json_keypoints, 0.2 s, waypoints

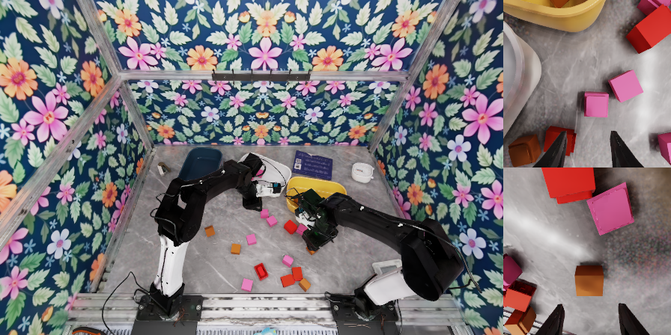R 191 -179 63, -1 0 -100, 54 -84 0, 52. L 349 20 71, 3 -38 -92, -100 -5 -1, 45. Camera -152 50 875, 65 0 -76, 0 -100 0
{"right": {"points": [192.5, -178.0, 182.8, 171.7, -148.3, 62.9, 210.4, -208.9, 62.7]}, "left": {"points": [345.0, 65.9, 181.5, 316.6, 18.6, 70.1, 381.4, 22.0, 71.1]}}

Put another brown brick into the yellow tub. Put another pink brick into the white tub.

{"right": {"points": [190.2, -178.1, 184.8, 170.3, -147.6, 65.0, 209.3, -207.6, 64.6]}, "left": {"points": [339.1, 61.1, 173.9, 309.0, 12.3, 63.7, 373.4, 14.6, 63.9]}}
